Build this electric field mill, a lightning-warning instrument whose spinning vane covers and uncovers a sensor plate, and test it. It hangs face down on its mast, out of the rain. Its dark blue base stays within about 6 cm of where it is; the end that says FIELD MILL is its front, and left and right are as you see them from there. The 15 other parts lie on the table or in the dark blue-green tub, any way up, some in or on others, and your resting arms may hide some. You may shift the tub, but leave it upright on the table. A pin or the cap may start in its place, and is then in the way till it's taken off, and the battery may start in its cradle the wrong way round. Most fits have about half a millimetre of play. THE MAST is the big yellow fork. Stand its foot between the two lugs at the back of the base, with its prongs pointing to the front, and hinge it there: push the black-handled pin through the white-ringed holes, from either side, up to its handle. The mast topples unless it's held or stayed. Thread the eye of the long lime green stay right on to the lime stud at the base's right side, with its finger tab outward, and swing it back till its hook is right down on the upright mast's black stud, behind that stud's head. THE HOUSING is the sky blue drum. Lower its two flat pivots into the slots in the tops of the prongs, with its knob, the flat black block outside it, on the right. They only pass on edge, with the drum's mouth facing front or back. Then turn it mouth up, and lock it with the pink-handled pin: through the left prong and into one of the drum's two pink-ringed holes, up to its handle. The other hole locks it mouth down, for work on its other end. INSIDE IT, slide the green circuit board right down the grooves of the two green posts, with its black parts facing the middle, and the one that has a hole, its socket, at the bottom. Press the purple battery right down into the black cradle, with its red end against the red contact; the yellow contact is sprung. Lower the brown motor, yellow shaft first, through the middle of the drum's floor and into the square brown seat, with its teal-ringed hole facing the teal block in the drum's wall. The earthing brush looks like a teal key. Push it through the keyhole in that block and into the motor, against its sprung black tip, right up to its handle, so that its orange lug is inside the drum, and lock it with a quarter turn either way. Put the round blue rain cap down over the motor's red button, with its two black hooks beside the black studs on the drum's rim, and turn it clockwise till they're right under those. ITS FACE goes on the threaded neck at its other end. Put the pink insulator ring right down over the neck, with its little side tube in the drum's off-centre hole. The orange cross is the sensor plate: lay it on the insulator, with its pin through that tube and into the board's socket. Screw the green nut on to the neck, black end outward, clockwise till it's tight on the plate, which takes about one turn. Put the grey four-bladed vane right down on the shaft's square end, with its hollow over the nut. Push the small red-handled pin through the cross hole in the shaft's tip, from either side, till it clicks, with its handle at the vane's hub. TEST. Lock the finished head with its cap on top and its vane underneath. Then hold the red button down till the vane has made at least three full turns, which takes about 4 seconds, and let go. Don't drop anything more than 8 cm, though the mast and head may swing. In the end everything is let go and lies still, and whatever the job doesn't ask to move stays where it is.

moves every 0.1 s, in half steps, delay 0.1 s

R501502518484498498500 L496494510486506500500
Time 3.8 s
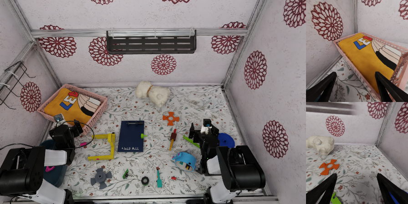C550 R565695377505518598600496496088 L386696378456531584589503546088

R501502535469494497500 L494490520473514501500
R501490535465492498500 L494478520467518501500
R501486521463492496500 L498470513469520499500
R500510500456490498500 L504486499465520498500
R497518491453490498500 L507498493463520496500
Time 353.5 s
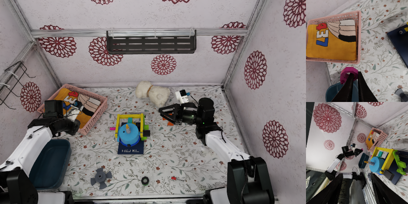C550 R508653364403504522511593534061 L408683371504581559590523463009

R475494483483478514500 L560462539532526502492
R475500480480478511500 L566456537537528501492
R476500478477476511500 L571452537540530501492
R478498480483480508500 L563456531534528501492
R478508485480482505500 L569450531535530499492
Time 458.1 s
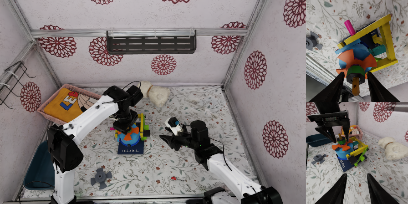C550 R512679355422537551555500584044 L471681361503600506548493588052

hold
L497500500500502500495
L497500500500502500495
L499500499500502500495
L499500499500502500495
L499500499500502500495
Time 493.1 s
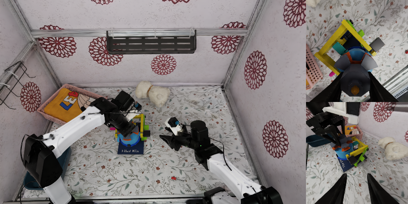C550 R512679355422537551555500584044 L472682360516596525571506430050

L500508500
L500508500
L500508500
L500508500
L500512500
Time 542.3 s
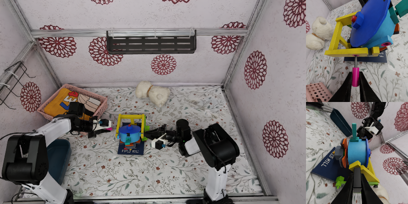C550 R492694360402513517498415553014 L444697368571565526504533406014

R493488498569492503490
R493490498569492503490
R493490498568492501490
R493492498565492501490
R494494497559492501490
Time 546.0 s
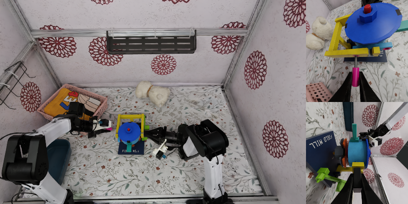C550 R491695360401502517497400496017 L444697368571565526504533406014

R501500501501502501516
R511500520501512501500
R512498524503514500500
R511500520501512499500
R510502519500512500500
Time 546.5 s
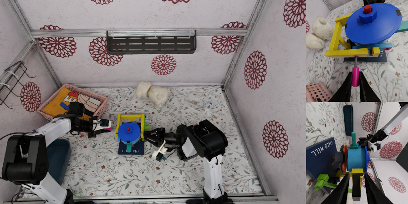C550 R490694358401502512498400496032 L444697368571565526504533406014

R508502514501508499500
R504502507
hold
hold
hold
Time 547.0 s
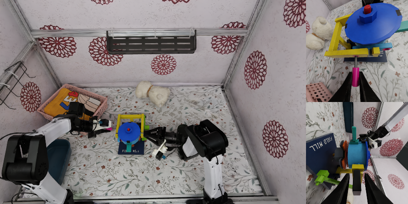C550 R491694360401502516497400496032 L444697368571565526504533406014

hold
hold
hold
hold
hold
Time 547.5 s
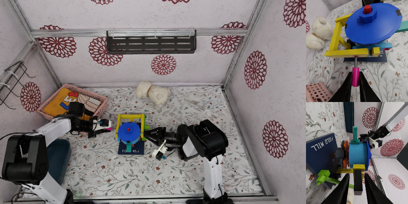C550 R491695360401503516497400496032 L444697368571565526504533406014

hold
L507498499
R500496500 L513496499
R500496500 L513496499
L517496500
L520498500
L523496500
L521496502
L521496502
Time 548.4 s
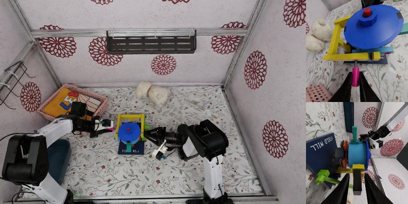C550 R491695360401502516497400496032 L447697368570566526503534406014

L521496502
L521496502
L521496499
L516498499
L511498500
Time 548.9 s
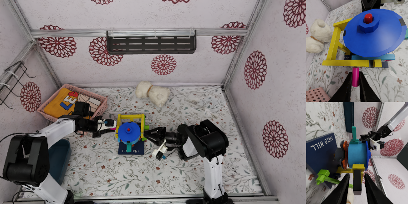C550 R491695360401502516497400496032 L450697368570566527504534406014

L508498500
L506498500
L506498500
L507498499
L506498500
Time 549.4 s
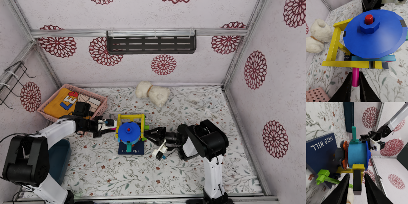C550 R491695360401502516497400496032 L450697368570566527504533406014

L506498500
L506498500
L506498500
L504498502
L504498502
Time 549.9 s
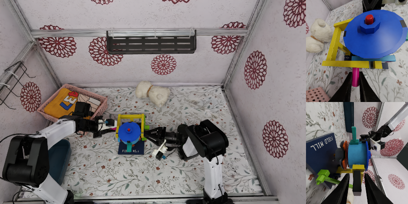C550 R491695360401502516497400496032 L451697368570566527505533406014

L504498502
L504498502
L500500500
L500500500500500500500
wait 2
L500500500500500500490
hold
L500500500500500500521
L500500500500500500521
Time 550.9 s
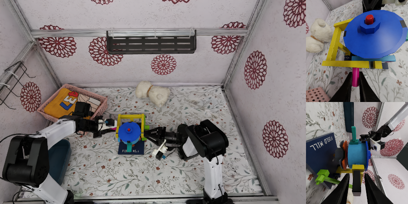C550 R491695360401502516497400496033 L451696368570566527505533406017

L500500500500500500516
L492502500
L490502501
L492502500
L493502498
L494502497
L496502498
hold
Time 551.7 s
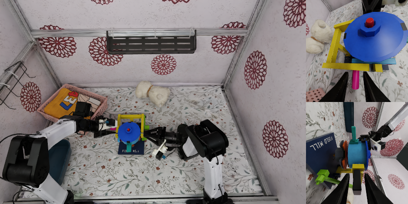C550 R491695360401502516497400496033 L451696368570566527505533406033

hold
hold
hold
hold
R511500497 L480488491499500501500
R511500495 L480488491
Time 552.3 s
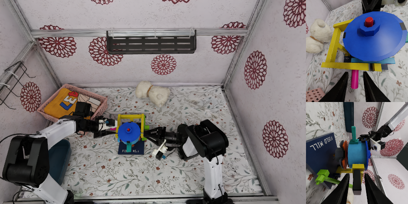C550 R491695360401502517497400496033 L451697367570566526505532405033

R509500495 L486488494
R504504490 L500488497
R500506489 L503488500
R500506489 L504488502
R502506490 L506486503
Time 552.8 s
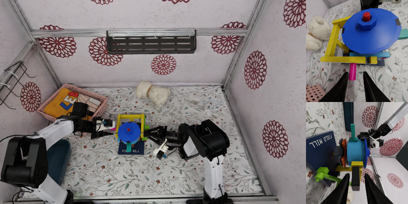C550 R492694361402502517497400495033 L448697366569567525505530405033

R502504490 L504486504
R502502493 L503488506
L503492506
L501496504
hold
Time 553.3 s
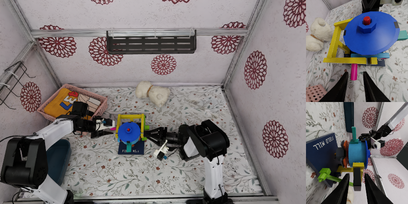C550 R492695359401502516497400496033 L448695367570567526505532405033

hold
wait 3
R507500502494508500500 L487488493
R513500502487516498500 L472476485497500500500
R523502503479524498500 L485456484488500511467
R530502508472528497500 L500442489478500521467
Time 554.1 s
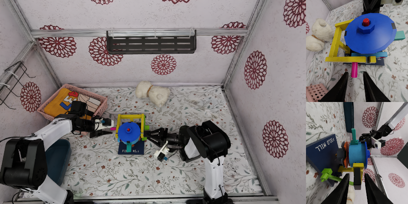C550 R494694358402503520497400499033 L446692367569567526506532405014

R539510506465528495500 L529438489470502532486
R549518502462526492500 L543454478462500542500
R541520502469520494500 L527498471458496537500
R539530529478520485512 L521518464457490544500
R537538556488520479512 L522520462458488551500
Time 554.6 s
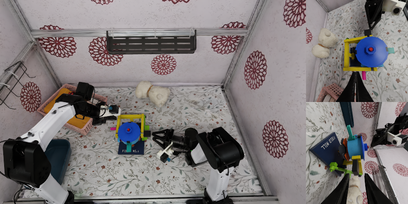C550 R501694357405510531495401515038 L456674367560578518496525403000

R549530577496524473507 L529516467468488556500
R552518586503524472500 L535520464473490553500
R544512566503518475500 L509534466476488548500
R537506553502514479500 L503540475482488542500
R530502543503510483500 L506536483488490537500
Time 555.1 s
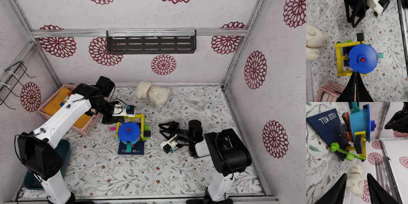C550 R510695371413521544485402516044 L466672362540591509490514402000

R527494540506510486500 L512530489494492534500
R521494530504508490500 L507526493495494527500
R511498520504504493500 L504530496494494523500
R504500513 L501534499495494521500
R503498511 L504534499495496518500
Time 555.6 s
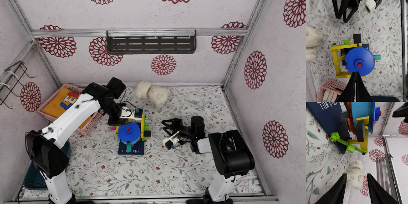C550 R513695374415524547481403515044 L471672360530595509488513402000

R501496513 L509534497497498517500
R501496513 L501528501497496514500
R503496511 L494532503497496514500
R501500507 L489536503495494513500
R503502503 L489540500494494514500
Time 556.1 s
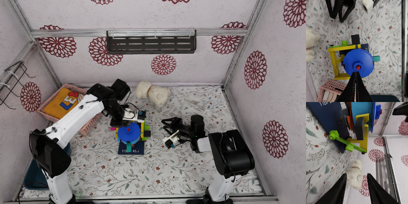C550 R513694376416524548480403513044 L473673359528596509487513402000

L489542500493496513500
L489540500494496511500
L490536501494496511500
L490534501494496511500
L490530501497496511500
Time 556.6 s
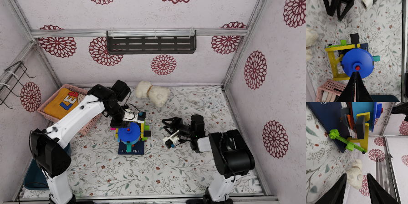C550 R513694376416525548479403513044 L472675359527596508487512402000

L490530501497496511500
L493528501496496510500
L496522501496498507500
L499512501
L499504499
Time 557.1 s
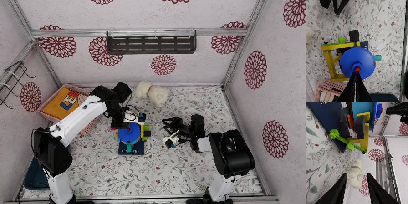C550 R513694376416525548479403513044 L471679360523597507488510401000

hold
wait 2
L500502497
L500508497
L500512497
L503510500
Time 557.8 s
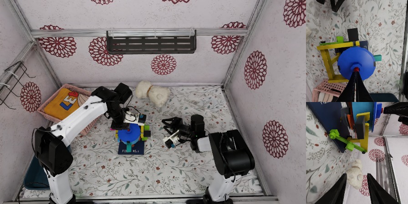C550 R513694376416525548479403513044 L471681359521598505488508401000

L504504502
L504504502
L503508500
L504512499
L503506500
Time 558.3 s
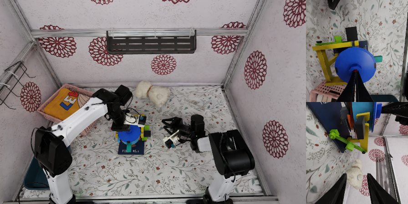C550 R513694376416525548479403513044 L471683359522597506488509401000

L503504500
L503504500
L503504500
L503504500
L503504500
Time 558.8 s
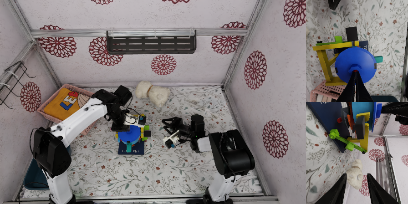C550 R513694376416525548479403513044 L471683359522597506488509401000

L503504500
L503504500
L503504500
L503504500
L503504500
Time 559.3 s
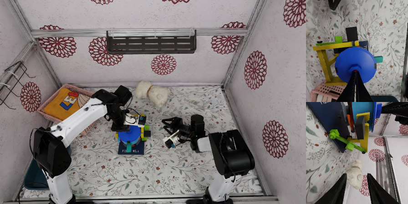C550 R513694376416525548479403513044 L471683359522597507488509401000

L503504500
L503504500
L503504500
L503504500
L503504500
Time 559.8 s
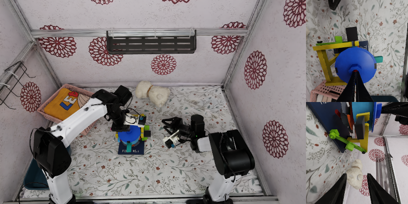C550 R513694376416525548479403513044 L471683359522597507488509401000

L503504500
L503504500
L503504500
L503504500
L503504500
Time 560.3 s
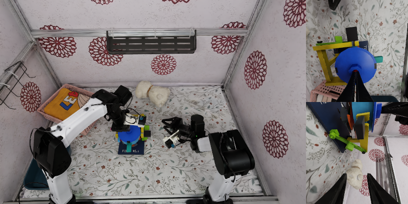C550 R513694376416525548479403514044 L471683359522597507488509401000

L503504500
L503504500
L503504500
L503504500
L503504500
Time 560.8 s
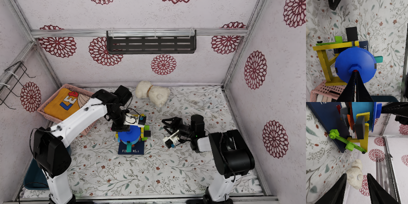C550 R513694376416525548479403514044 L471683359522597507488509401000

L503504500
L503504500
L503504500
L503504500
L503504500
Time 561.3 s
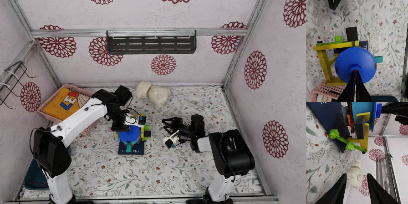C550 R513694376416525548479403514044 L471683359522597507488509401000

L503504500
L503504500
L503504500
L503504500
L503504500
L503504500
L503504500
L503504500
L503504500
L503504500
L503504500
L503504500
L503504500
L503504500
L503504500
L503504500
L503504500
L503504500
L503504500
L503504500
L503504500
L503504500
L503504500
L503504500
L503504500
L503504500
L503504500
L501488499
L499474496499500501500
L497450494
L497430494499500501500
L497424497
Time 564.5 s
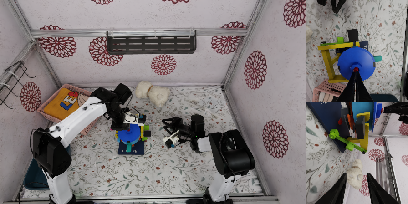C550 R513694376416525548479403514044 L472677359523597508488511401000

L497422497499498501500
L494450494
L490476487494500503500
L490496487493500504500
L493500493494500503500
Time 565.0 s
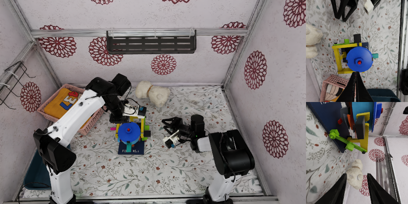C550 R513694376416525548479403514044 L472667359523597508489511401000

L497498497
L497496500
L499494501
L500492503
L500496500
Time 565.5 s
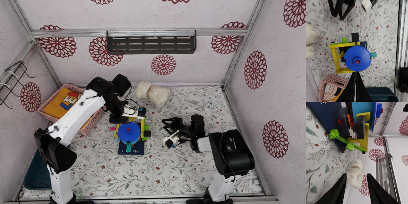C550 R513694376416525548479403514044 L472667359523597507489510401000

L500500500
hold
hold
L481494483500500500540
L463488467500500500540
L464486468500500500540
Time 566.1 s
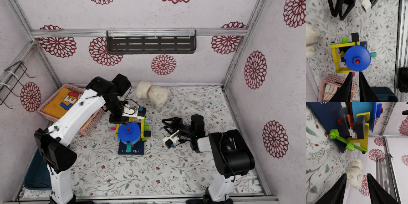C550 R513694376416525548479403514044 L470669357521598504489507401039

L461466468504500496521
L464464471507502496514
L461472465504502496500
L472478471
L476480475
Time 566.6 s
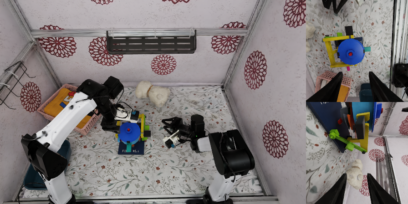C550 R513694376416525548479403514044 L463665352521598506489508401059

L479482478
L479484478
L479482478
L482482478
L481482477
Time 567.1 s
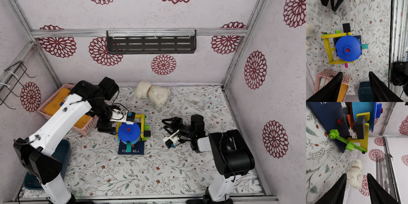C550 R513694376416525548479403514044 L461664350521597506489509401059

L479484478
L483486480
L488488484
L493488487
L495490489
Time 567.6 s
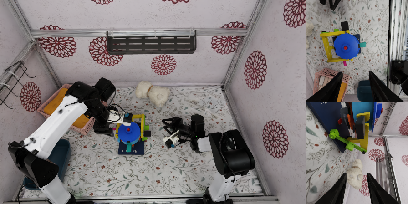C550 R513694376416525548479403514044 L459663348522597506489509401059

L495490491
L495490491
L495490491
L497492494
L499496496
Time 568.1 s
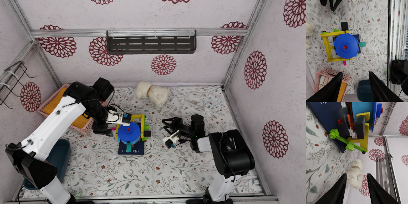C550 R513694376416525548479403514044 L458662347523597507489510401059

hold
hold
hold
hold
hold
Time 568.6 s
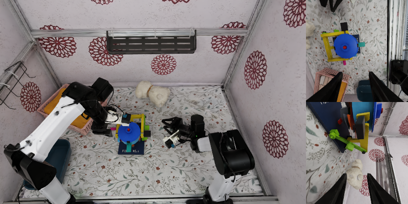C550 R513694376416525548479403514044 L458662347523597507489510401059

hold
hold
hold
hold
hold
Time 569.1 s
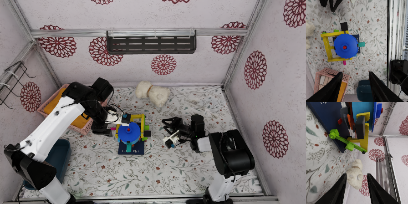C550 R513694376416525548479403514044 L458662347523597507489510401059

hold
hold
hold
hold
hold
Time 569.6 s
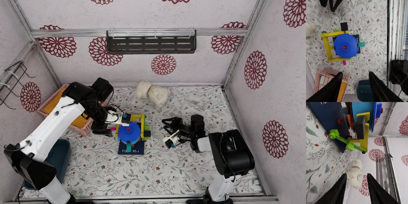C550 R513694376416525548479403514044 L458662347523597507489510401059

done
